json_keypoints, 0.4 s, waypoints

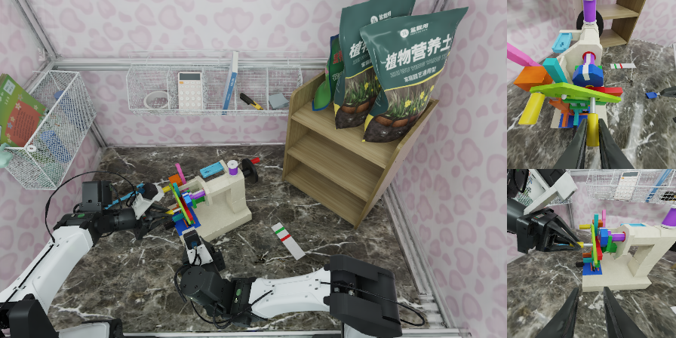R 211 102 181, 86 44 -25, 45 -89 -1, 34. L 303 190 180, 42 -75 -51, -87 -49 1, 13. Camera -122 -55 879, 64 0 -77, -1 -100 -1
{"right": {"points": [107.8, 49.7, 211.8, 199.3, 126.1, 181.5, 223.5, 78.1, 181.2]}, "left": {"points": [252.8, 280.1, 241.2, 288.6, 182.0, 179.7, 317.5, 198.4, 179.4]}}

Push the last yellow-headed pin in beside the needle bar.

{"right": {"points": [107.9, 49.7, 211.9, 199.3, 126.1, 181.7, 223.5, 78.2, 181.3]}, "left": {"points": [256.3, 280.5, 246.7, 299.2, 185.7, 186.2, 316.6, 195.6, 186.3]}}
